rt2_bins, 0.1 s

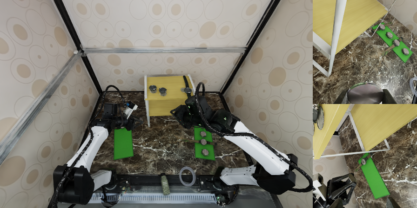R 253 -46 338, 58 50 -65, -29 -61 -73, 50. L 286 148 231, 35 -80 -48, -75 -55 37, 39. Camera -119 53 876, 64 0 -77, 0 -100 1

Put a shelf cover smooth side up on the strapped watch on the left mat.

0 131 125 130 118 125 126 122 131 133 123 136 131 128 159
